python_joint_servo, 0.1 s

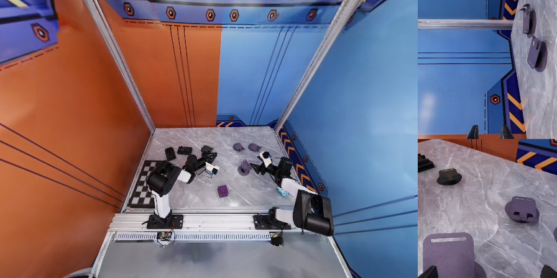R joints -15 76 26 17 -50 -26, 333 -255 126, 71 62 -34, 66 -75 0, 81. L joints -29 109 38 69 26 91, 368 15 147, 57 -82 -2, -1 1 -100, 18. Camera -114 55 885, 64 0 -76, 0 -100 0
right.servo_j([-0.268, 1.322, 0.454, 0.292, -0.879, -0.456])
right.gripper.move(0.081)
left.servo_j([-0.502, 1.896, 0.659, 1.209, 0.461, 1.583])
left.gripper.move(0.018)

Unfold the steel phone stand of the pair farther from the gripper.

right.servo_j([-0.213, 1.512, 0.873, -0.232, -0.656, -0.514])
right.gripper.move(0.082)
